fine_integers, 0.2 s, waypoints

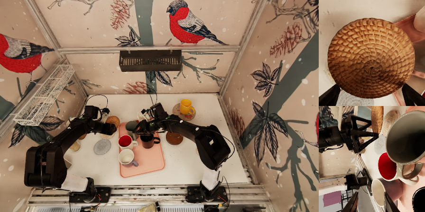R 277 72 172, -11 88 -45, 25 -42 -87, 37. L 342 259 103, 39 -23 -89, -28 -95 12, 90. Camera -127 -65 877, 65 1 -76, -1 -100 -1
27667,7168,17219,-20151,-3268,-437,3682,34186,25912,10348,28664,-3676,6411,8982

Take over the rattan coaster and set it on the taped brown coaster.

28665,11363,18304,-19825,-3722,-1279,3669,31918,26421,11697,27709,-5036,7750,8718
